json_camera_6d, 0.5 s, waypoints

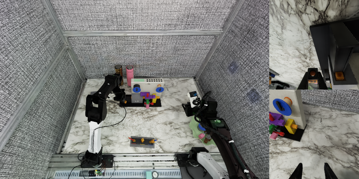R 340 101 779, -20 -25 95, 97 -20 15, 36. L -89 92 945, 32 66 68, 20 -75 63, 15. Camera 887, -1 -63 -78
{"right": {"position": [0.340, 0.101, 0.779], "rotation": [-0.153, -0.946, -0.287, 0.967, -0.202, 0.152], "gripper": 0.036}, "left": {"position": [-0.089, 0.092, 0.945], "rotation": [-0.925, 0.067, 0.374, 0.201, -0.751, 0.630], "gripper": 0.015}}

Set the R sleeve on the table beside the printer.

{"right": {"position": [0.340, 0.101, 0.779], "rotation": [-0.154, -0.946, -0.286, 0.967, -0.203, 0.153], "gripper": 0.036}, "left": {"position": [-0.121, 0.143, 0.938], "rotation": [-0.830, -0.134, 0.541, 0.468, -0.693, 0.548], "gripper": 0.000}}
